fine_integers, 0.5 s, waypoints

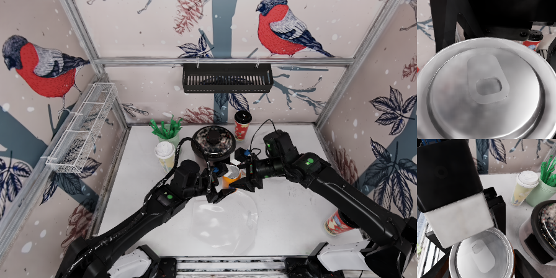R 233 0 300, 8 84 -54, 99 -10 -1, 63. L 234 12 252, 32 -89 -33, -95 -32 -5, 61. Camera -105 87 908, 63 0 -77, 0 -100 0
23307,45,30021,-17134,-15381,-9260,6302,23400,1203,25241,17195,-12849,12643,6079

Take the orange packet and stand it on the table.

22811,-775,29831,-17008,-15515,-9096,7990,22712,2018,24831,17277,-12980,12255,2008
